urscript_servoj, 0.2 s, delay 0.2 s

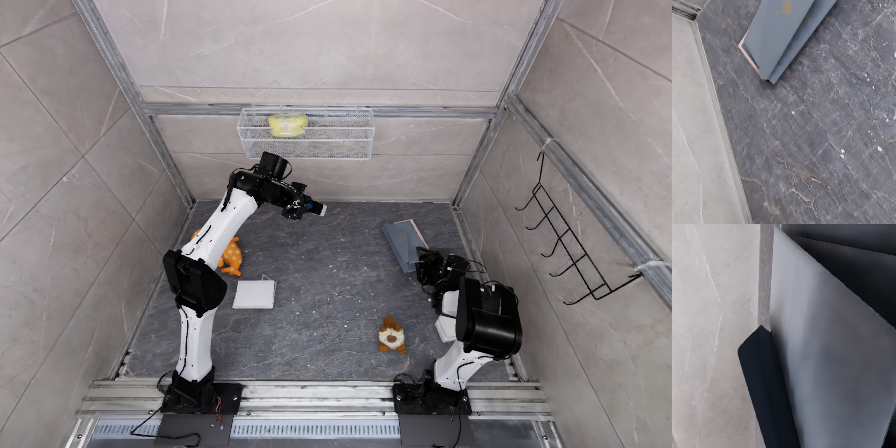R joints -14 96 26 47 -28 80, 407 -331 88, 91 25 -34, -33 -8 -94, 54. L joints -22 122 130 -60 35 91, 449 13 275, 24 -73 -64, -71 31 -63, 0. Camera -141 -40 894, 65 -1 -76, 0 -100 1
servoj([-0.2499, 1.6781, 0.4605, 0.8279, -0.4916, 1.3934]) # right
rq_move(105) # right
servoj([-0.3915, 2.1318, 2.2740, -1.0393, 0.6195, 1.5927]) # left
rq_move(255) # left

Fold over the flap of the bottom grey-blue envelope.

servoj([-0.2412, 1.6547, 0.4994, 0.6931, -0.4692, 1.3647]) # right
rq_move(101) # right
